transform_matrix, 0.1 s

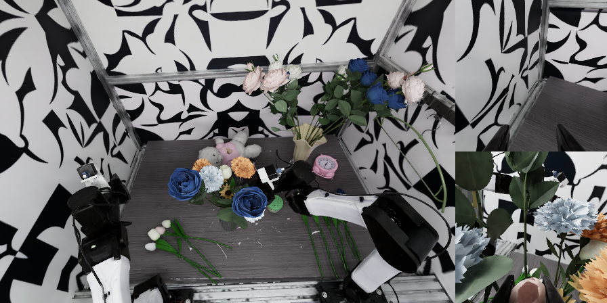R 231 40 297, -24 97 9, 96 22 18, 23. L 278 436 326, 88 41 -23, 43 -90 0, 41. Camera -75 68 824, 67 0 -74, -4 -100 -3
right matrix: -0.154 0.958 -0.241 0.231 -0.135 0.221 0.966 0.040 0.979 0.182 0.095 0.297; gripper: 0.023
left matrix: 0.202 0.426 0.882 0.278 0.100 -0.905 0.414 0.436 0.974 0.004 -0.225 0.326; gripper: 0.041

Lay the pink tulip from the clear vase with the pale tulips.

right matrix: -0.139 0.961 -0.241 0.233 -0.157 0.219 0.963 0.035 0.978 0.172 0.120 0.305; gripper: 0.020
left matrix: 0.205 0.425 0.882 0.279 0.100 -0.905 0.413 0.436 0.974 0.004 -0.228 0.325; gripper: 0.040
